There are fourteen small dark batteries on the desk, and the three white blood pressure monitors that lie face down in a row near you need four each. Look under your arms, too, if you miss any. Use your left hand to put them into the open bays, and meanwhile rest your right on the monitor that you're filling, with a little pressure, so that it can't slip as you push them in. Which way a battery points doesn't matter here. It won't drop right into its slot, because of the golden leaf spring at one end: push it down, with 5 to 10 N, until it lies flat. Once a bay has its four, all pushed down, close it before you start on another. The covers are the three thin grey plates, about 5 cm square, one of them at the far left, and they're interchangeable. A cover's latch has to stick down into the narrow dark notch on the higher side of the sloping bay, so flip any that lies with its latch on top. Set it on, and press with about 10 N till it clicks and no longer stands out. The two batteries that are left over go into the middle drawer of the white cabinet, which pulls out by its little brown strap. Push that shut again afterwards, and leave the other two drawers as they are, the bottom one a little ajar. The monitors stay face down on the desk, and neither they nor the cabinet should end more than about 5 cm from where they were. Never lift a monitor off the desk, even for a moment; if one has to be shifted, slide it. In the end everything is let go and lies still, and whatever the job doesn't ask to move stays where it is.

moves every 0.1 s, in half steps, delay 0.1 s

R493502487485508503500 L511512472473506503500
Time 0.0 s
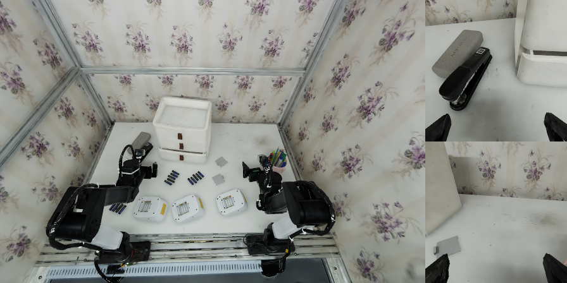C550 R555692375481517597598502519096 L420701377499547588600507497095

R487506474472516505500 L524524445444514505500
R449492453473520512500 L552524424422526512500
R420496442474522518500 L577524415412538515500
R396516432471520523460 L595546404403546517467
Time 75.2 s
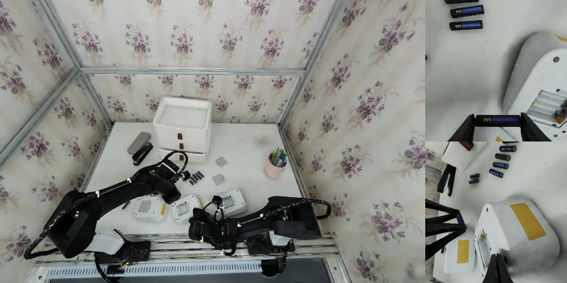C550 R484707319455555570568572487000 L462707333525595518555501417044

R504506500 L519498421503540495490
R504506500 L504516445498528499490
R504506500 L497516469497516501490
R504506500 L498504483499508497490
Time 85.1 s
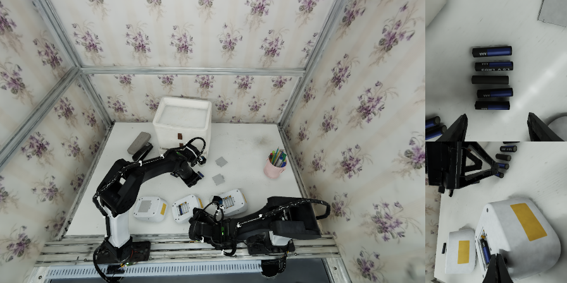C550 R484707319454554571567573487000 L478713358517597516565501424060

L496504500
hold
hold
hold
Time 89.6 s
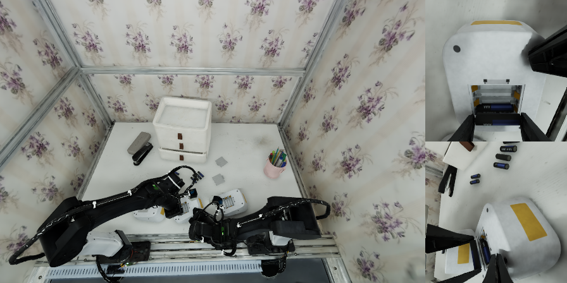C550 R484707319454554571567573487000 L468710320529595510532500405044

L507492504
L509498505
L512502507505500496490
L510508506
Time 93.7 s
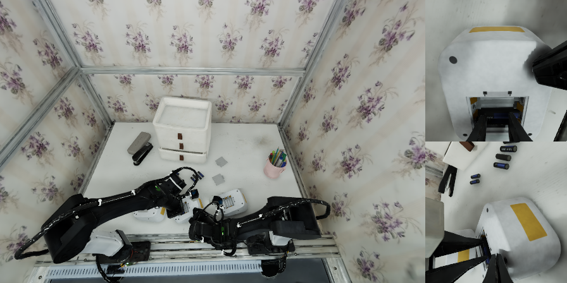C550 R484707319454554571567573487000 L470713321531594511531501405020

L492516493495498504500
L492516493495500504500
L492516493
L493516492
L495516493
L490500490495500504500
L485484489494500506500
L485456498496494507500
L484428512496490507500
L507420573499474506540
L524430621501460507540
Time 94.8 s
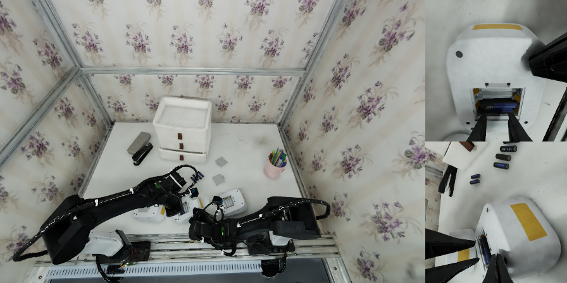C550 R484707319454554571567573487000 L469707322529595510533500406029

L533464649496452511523
L531492653492448514500
L530512638493450512500
L531520629496452507500
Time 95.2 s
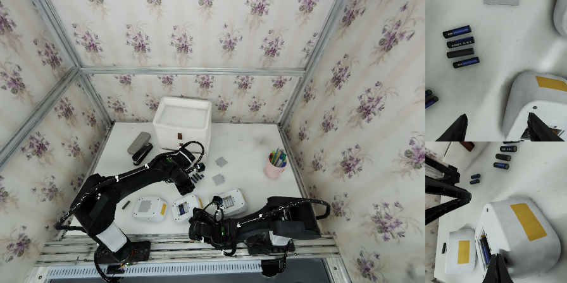C550 R484707319454554571567573487000 L476701344524596515550501413060

L523546591498462503500
L513564562499470502500
L499568527496480503500
L494560510496486503500
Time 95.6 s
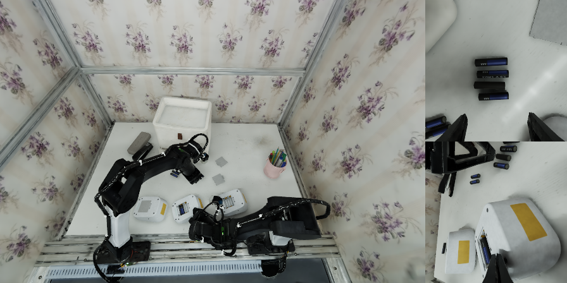C550 R484707319454554571567573487000 L481710361518597517566501425060

L491538504498490503500
L492522502499492502500
L494510506499494502500
L495508504
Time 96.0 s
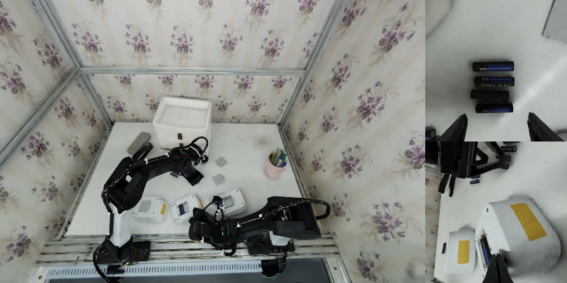C550 R484707319454554571567573487000 L481715361517597516568501426060

L492508502
L492506502
L495514504500496500500
L499520506
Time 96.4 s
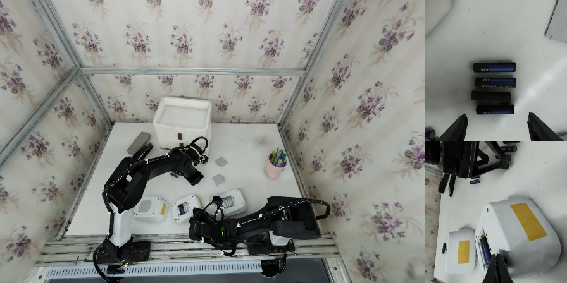C550 R484707319454554571567573487000 L481716361516597516568501427060

L499528502
L497532498499498502500
L496524495
L498512499
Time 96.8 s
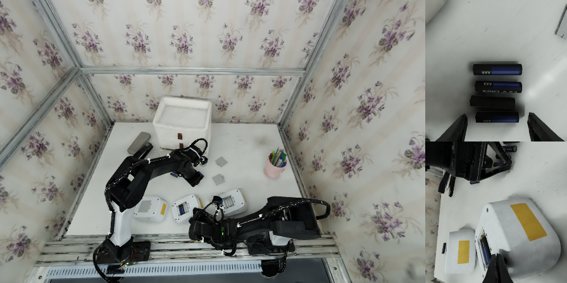C550 R484707319454554571567573487000 L481720361516597516569500428060

L500504500
hold
hold
L499504497
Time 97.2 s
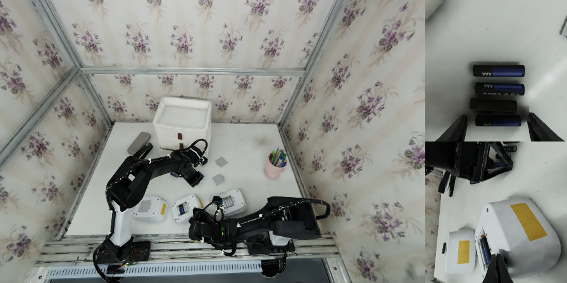C550 R484707319454554571567573487000 L481720362516597516570501428060

L499504497
L499502497
L499502497
L499502497
L499502497
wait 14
L499502497500502500476
L499502497500502500476
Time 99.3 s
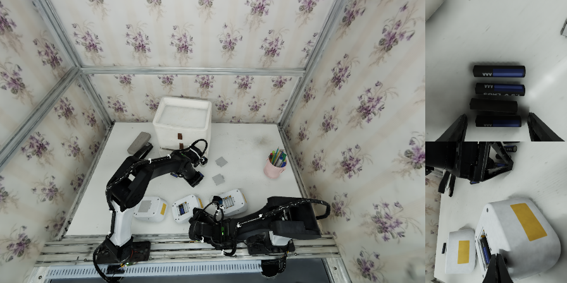C550 R484707319454554571567573487000 L481720362516597517570501428056

L499502497499500502486
L497502496499500502493
L497502496499500502493
L497502498497500501493
L501480498499500497490
L504458500502502497490
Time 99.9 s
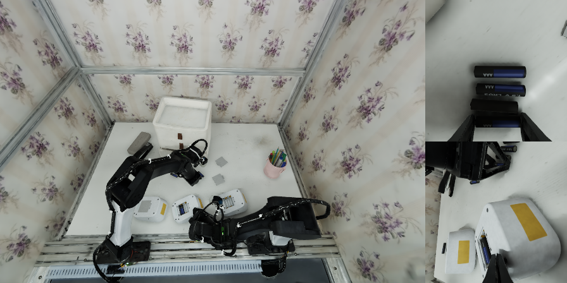C550 R484707319454554571567573487000 L481720362516597517570501428044

L500430496499502497490
L499400493
L504358477507512492490
L510322466514522483490
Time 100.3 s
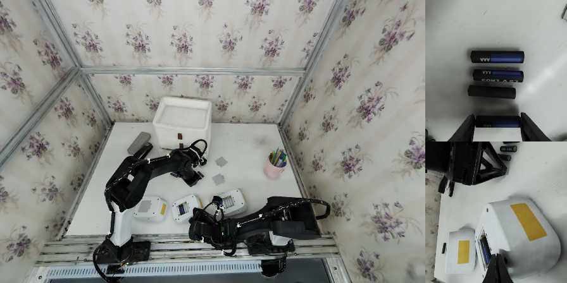C550 R484707319454554571567573487000 L479717359512598513570500428044

L504348424520536477490
L495394390521546475490
L483456355515554481490
L483488355512556482490
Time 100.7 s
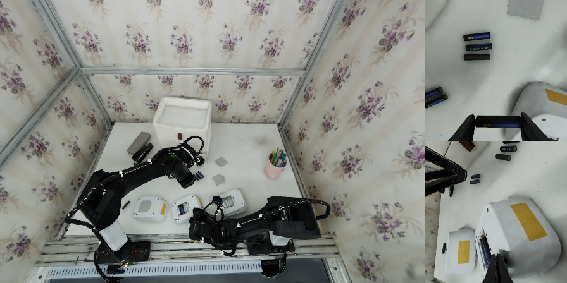C550 R484707319454554571567573487000 L477700349521596517561501421044

L496498385515550481490
L507498410519546479490
L517512450514532483490
L518526476506520490490
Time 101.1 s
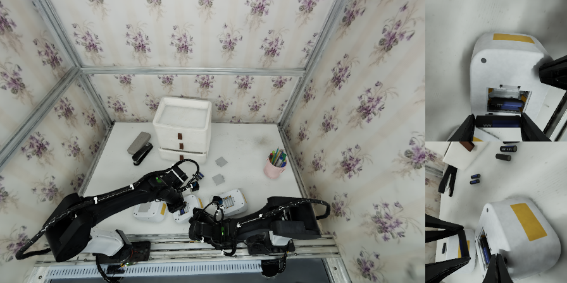C550 R484707319454554571567573487000 L469705324526596511540500408044

L524512502505510491490
L525496512506506490490
L525482516510504487490
L523478515509504489490
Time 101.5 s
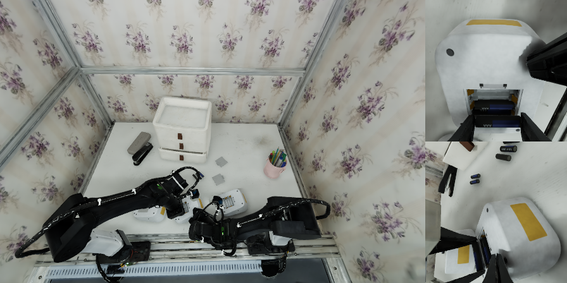C550 R484707319454554571567573487000 L469711320526596509534499406044

L521478512507504488490
L520478513506504490490
L523484513507504488490
L524490514508504491490
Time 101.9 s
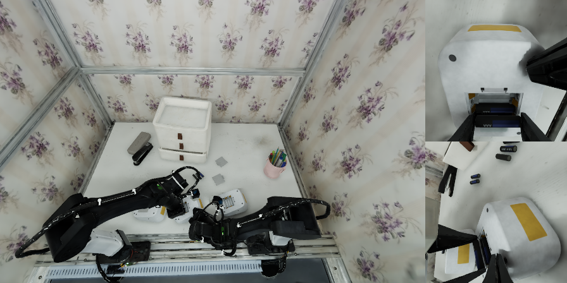C550 R484707319454554571567573487000 L470711320527596509533500406044

L519496511507502492490
L512504507502500497490
L508506502
L504506500
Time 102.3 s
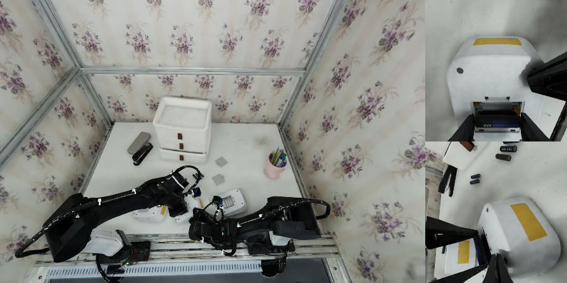C550 R484707319454554571567573487000 L472710322531594512532501405044

L503504499
hold
hold
hold
hold
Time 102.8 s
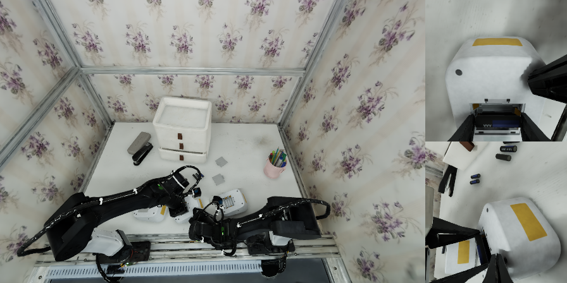C550 R484707319454554571567573487000 L472710322530595511532501405044

hold
hold
L502500501501500498514
L500500500501500498506
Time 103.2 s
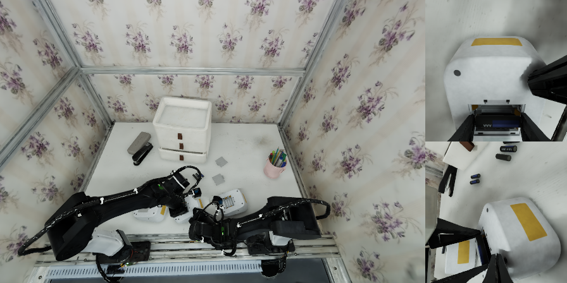C550 R484707319454554571567573487000 L472711322530595511532501405045

hold
hold
hold
hold
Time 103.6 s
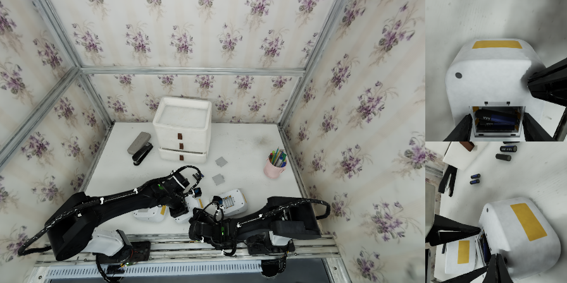C550 R484707319454554571567573487000 L473711322531594512532501405050

hold
L489478496
L479458493
L481460494
L487470495
L498486503499502502470
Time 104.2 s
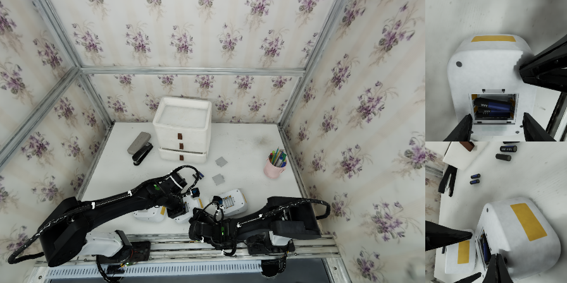C550 R484707319454554571567573487000 L471707320532594511532501405050

L505492507503502499470
L509502508503500499484
L510512506500500500500
L509512505
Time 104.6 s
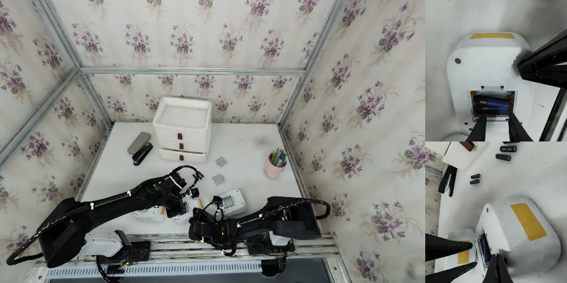C550 R484707319454554571567573487000 L471707320531594511532501405021

L504510505
L503504504
L501504503
L501504503
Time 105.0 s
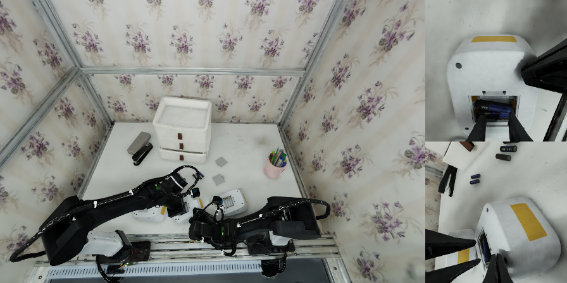C550 R484707319454554571567573487000 L471708321531594511532501405021

hold
L503506502
L506508506503500499500
L507514504
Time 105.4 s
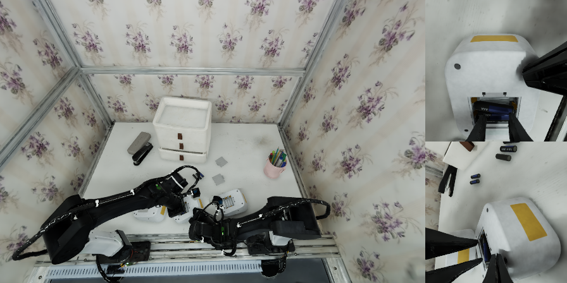C550 R484707319454554571567573487000 L471709321531594511532500405021

L504520500499500502500
L497524496
L495530493496500507500
L495528493496500507500
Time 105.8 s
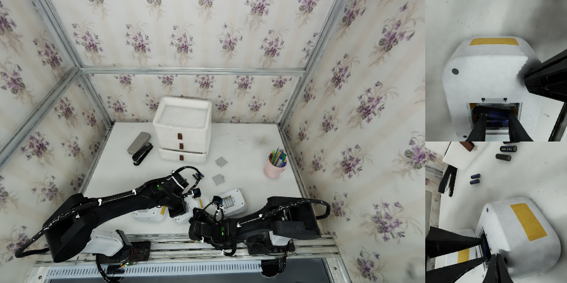C550 R484707319454554571567573487000 L472711321532594511532500405021

L492524493496500507500
L490518494496500507500
L490518494496500507500
L490518494497500505500
L490518494497500505500
L490518494496500507500
L490518494496500507500
L487496495499498506500
L486474497
L487458515499492506500
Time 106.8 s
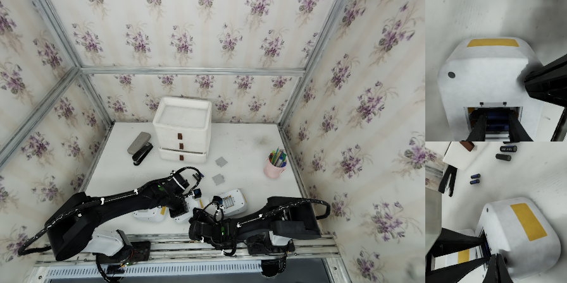C550 R484707319454554571567573487000 L473712321531594510531500405021

L490442538498486508500
L508432585501478507540
L513438620499470511540
L513454636496464516522
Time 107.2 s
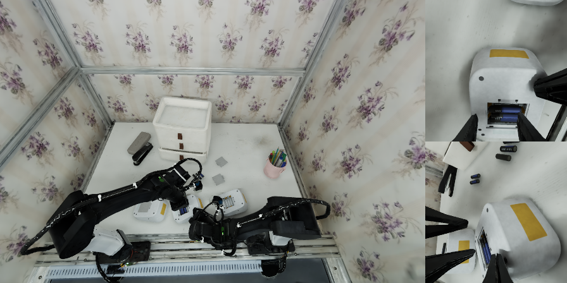C550 R484707319454554571567573487000 L474704326530595511535500406039

L511460639495464518500
L515470637496464516500
L517480638498464512500
L512516610500470509500
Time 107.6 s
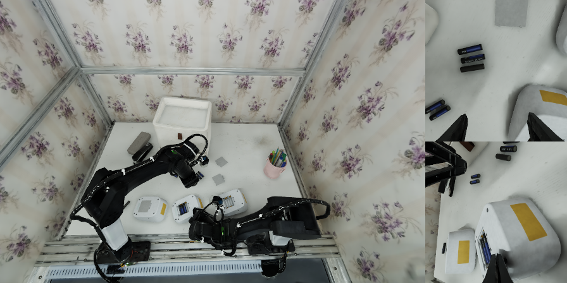C550 R484707319454554571567573487000 L480698350524596515551501414060

L508544585501476507500
L499570547499484506500
L501576535503488502500
L498570520502492501500
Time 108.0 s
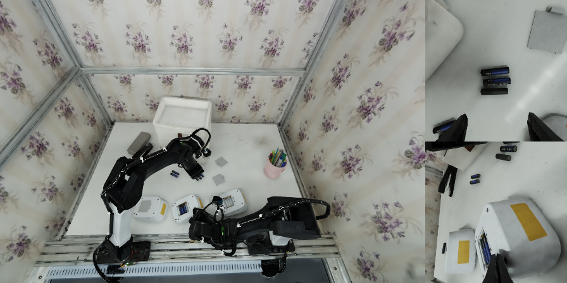C550 R484707319454554571567573487000 L484706365518597516561501421060

L494572503496494503500
L494550503496496503500
L495528504
L496508507
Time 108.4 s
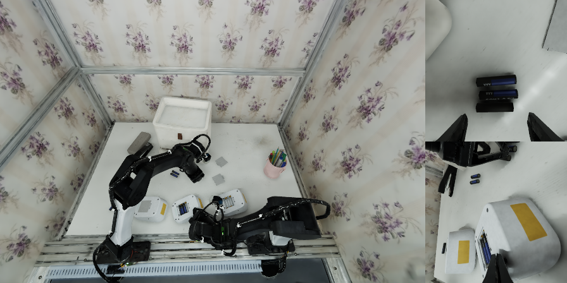C550 R484707319454554571567573487000 L483716365517597514563501422060

L496502507
L495502504
L494502503
L495512504
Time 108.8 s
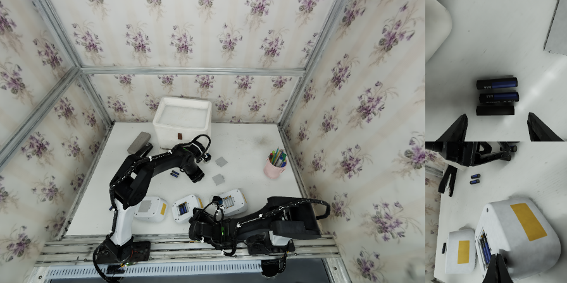C550 R484707319455554571567573487000 L484716365518597515563501422060

L497520505502498501500
L496530503
L495534497499500502500
L497526498
L497514501
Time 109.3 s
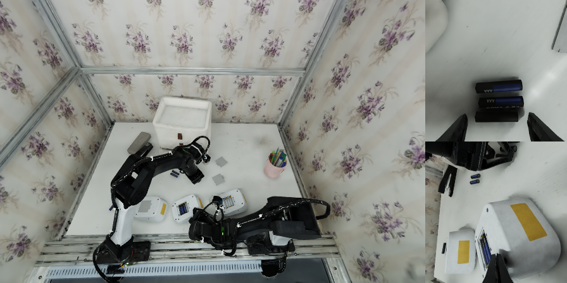C550 R484707319455554571567573487000 L483719365517597515563501423060

L499506502
L497504501
L496504500
L497504498
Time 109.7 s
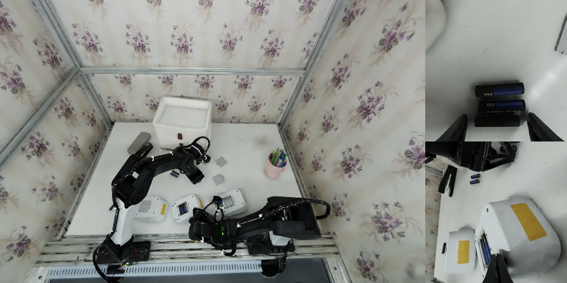C550 R484707319455554571567573487000 L483720366518597515563501423060

L497504498
L498504499
L497504501
L497504501
L497504501
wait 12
L499502497499500502476
L499502497499500502476
L500502496497500501486
L500502496497500501492
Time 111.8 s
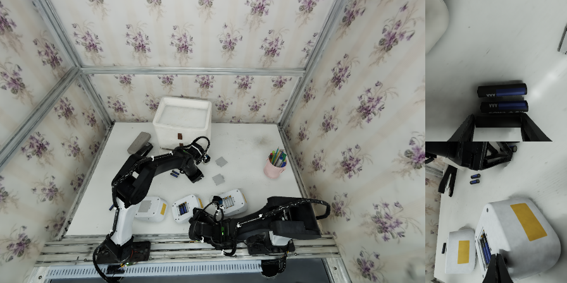C550 R484707319455554571567573487000 L483720366517597516564501423045

L500502496497500501492
L500502496499500502492
L504480493498500499490
L509456491497502496490
L508426486
L509396484501504494490
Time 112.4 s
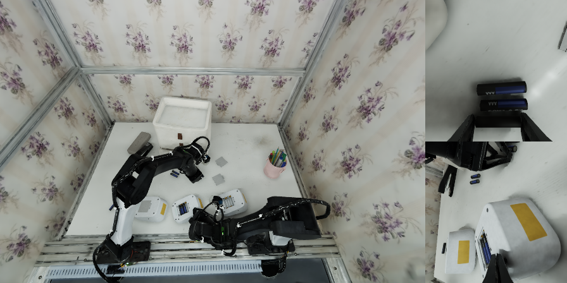C550 R484707319455554571567573487000 L482720365516598514564501423045

L505368455508514486490
L500344422513524480490
L491358378517534478490
L483394351517540478490
